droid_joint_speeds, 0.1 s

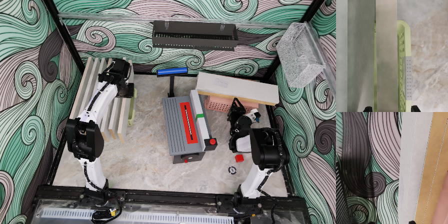R joints 2 110 33 75 5 90, 463 -304 154, 100 -6 -1, -1 0 -100, 29. L joints -9 110 103 -58 -4 -10, 458 241 189, 42 1 -91, 3 -100 0, 33. Camera -122 28 1000, 51 0 -86, 4 -100 2

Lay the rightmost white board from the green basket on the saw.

[0.00, 0.01, 0.00, 0.04, 0.02, -0.01, 0.68, 0.00, 0.00, 0.00, 0.00, 0.00, 0.00, 0.72]
